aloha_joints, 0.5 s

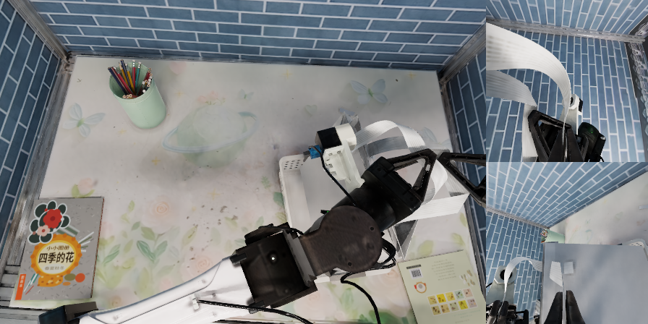R joints -23 79 95 -71 -57 11, 317 -291 383, 63 64 -43, 9 -62 -78, 3. L joints -64 114 109 10 -17 -96, 301 -230 423, 67 -74 6, 4 12 99, 2. Camera 147 -1 796, 34 1 -94, 6 -100 1
[-1.123, 1.994, 1.894, 0.173, -0.298, -1.668, 0.03, -0.395, 1.375, 1.662, -1.238, -0.996, 0.184, 0.04]

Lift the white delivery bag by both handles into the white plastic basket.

[-1.110, 1.985, 1.840, 0.251, -0.292, -1.675, 0.00, -0.387, 1.358, 1.610, -1.174, -0.979, 0.184, 0.00]
